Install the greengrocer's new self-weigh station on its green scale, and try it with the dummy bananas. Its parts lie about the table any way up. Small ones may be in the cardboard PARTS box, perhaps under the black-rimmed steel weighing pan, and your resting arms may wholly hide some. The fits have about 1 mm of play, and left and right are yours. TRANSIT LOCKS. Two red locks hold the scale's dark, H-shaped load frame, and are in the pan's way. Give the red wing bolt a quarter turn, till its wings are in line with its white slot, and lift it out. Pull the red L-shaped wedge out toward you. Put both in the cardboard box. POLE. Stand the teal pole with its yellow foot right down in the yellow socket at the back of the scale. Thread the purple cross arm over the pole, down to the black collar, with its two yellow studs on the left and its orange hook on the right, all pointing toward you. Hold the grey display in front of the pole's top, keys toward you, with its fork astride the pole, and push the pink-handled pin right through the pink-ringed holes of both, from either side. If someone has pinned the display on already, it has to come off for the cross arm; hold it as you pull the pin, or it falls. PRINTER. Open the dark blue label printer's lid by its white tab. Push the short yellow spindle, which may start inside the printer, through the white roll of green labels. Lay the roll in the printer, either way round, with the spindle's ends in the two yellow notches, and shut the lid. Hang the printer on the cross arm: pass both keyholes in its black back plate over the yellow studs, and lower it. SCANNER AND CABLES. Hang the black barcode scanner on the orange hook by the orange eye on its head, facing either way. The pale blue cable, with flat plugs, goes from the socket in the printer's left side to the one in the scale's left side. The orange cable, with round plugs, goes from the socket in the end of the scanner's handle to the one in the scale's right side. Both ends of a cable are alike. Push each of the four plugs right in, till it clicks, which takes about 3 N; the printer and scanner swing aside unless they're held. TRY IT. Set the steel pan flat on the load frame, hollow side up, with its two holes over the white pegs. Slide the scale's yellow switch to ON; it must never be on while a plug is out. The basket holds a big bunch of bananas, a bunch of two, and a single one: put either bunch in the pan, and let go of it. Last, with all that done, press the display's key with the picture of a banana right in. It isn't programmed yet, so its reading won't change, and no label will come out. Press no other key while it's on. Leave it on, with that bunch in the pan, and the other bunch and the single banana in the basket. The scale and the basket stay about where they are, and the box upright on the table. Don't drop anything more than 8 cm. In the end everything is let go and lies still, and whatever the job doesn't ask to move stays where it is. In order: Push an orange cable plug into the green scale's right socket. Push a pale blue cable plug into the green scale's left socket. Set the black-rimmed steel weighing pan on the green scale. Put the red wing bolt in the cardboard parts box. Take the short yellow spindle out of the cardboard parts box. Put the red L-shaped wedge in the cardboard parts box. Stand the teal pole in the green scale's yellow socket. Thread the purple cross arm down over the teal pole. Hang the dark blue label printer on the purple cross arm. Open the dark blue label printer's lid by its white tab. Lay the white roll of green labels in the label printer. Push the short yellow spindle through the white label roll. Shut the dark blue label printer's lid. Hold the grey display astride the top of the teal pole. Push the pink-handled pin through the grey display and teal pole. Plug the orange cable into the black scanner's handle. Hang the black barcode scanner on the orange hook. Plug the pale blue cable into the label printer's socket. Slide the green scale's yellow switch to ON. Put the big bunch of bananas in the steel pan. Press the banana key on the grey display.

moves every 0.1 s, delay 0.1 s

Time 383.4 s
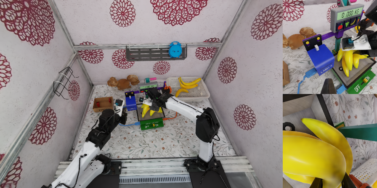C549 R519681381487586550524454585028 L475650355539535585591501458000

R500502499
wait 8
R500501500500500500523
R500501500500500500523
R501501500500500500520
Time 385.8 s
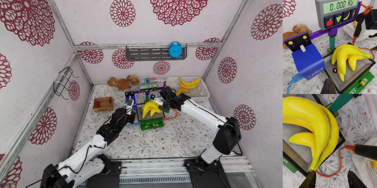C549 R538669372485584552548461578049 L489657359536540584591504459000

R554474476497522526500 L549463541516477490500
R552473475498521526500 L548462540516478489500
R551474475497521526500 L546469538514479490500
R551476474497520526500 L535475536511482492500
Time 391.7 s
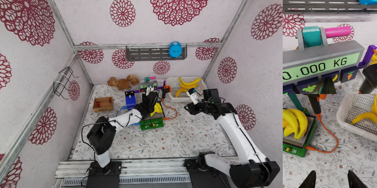C549 R576655360472577558590500544049 L515648394508519598600501492000

L506504458
L506505449499501500500
L506501458
L504500457
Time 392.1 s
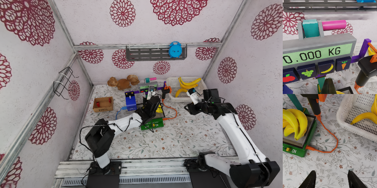C549 R576655360472577558590500544049 L518649383509519598600502490000

L502502457
L500507454
L501507463
L498507468497500502500
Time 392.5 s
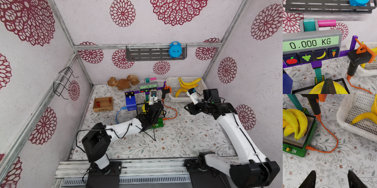C549 R576655360472577558590500544049 L521648374510517598599500490000

L496508471497499502500
L496509470497499503500
L498508470498500503500
L497509473498501503500
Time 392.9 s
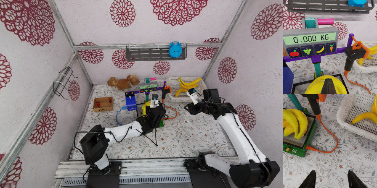C549 R576655360472577558590500544049 L521648370509518598600499491000

L495509476498500503500
L495508478498500503500
L496507477498500503500
L496508477498501503500
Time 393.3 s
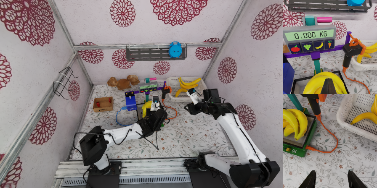C549 R576655360472577558590500544049 L521648366508518598600499492000

L495508479498501503500
L495508483498501503500
L495507486498501503500
L495507486498501504500
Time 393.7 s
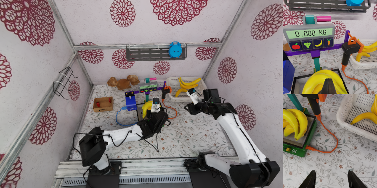C549 R576655360472577558590500544049 L521648364508518598600499492000

L495507486498501504500
L495507486498501503500
L496505489
L497504494
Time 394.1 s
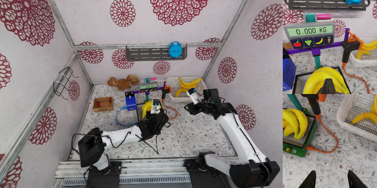C549 R576655360472577558590500544049 L521649361509519598600500491000

L498503498
L500503499
hold
hold
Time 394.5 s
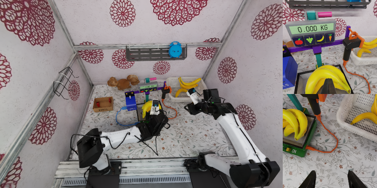C549 R576655360472577558590500544049 L520650361508520598600501491000

L500500500500500500530
L500499501500500500530
L500499501500500500520
L500499501
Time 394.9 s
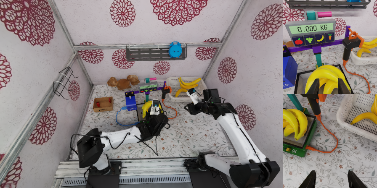C549 R576655360472577558590500544049 L520650360509520598600501491029

L500500501
hold
hold
hold
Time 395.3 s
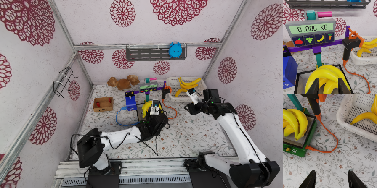C549 R576655360472577558590500544049 L520650360509520598600501491029

hold
hold
hold
hold
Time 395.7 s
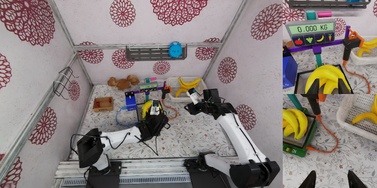C549 R576655360472577558590500544049 L520650360509520598600501491029

hold
hold
hold
hold
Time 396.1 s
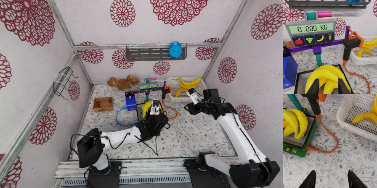C549 R576655360472577558590500544049 L520650360509520598600501491029

done
